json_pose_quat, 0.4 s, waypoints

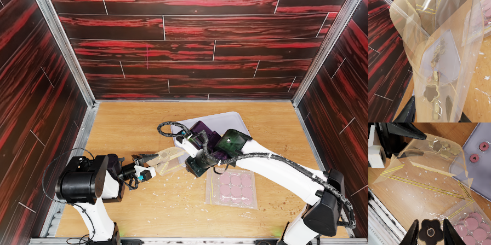R 229 25 214, 23 37 -90, 71 -69 -10, 29. L 309 164 107, 47 -88 -10, -61 -24 -76, 36. Camera -126 52 899, 63 0 -78, 0 -100 0
{"right": {"position": [0.229, 0.025, 0.214], "rotation": [0.131, -0.902, -0.369, -0.181], "gripper": 0.029}, "left": {"position": [0.309, 0.164, 0.107], "rotation": [0.071, 0.418, -0.611, 0.669], "gripper": 0.036}}

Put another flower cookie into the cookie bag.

{"right": {"position": [0.237, 0.054, 0.229], "rotation": [0.104, -0.943, -0.238, -0.207], "gripper": 0.026}, "left": {"rotation": [0.072, 0.418, -0.611, 0.669], "gripper": 0.032}}
